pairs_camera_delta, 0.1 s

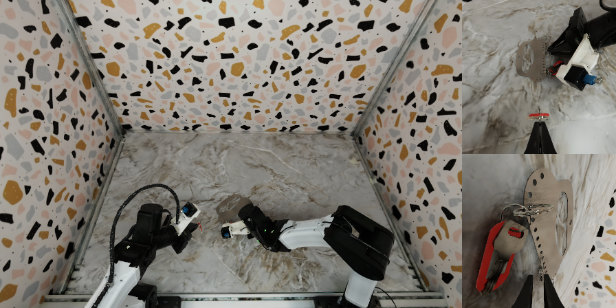R 51 227 927, -29 -11 95, -25 -95 -19, 12. L -118 235 794, 62 -1 79, 64 59 -50, 2. Camera 875, 2 -64 -77

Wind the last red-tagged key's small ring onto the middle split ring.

R: position x=-4 y=-1 z=+0 rotation rx=-0.2 ry=-0.8 rz=+0.1 grip=-1 | L: position x=+0 y=+0 z=+0 grip=-2
